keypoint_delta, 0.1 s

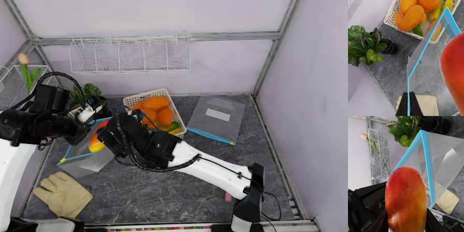R -224 526 350, -75 44 49, 43 89 -14, 48. L -302 537 390, 10 82 56, 72 33 -61, 1. Camera 875, 0 77 63, 100 1 0

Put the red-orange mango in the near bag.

R477516515498507493497498496 L500500500497498503503501497
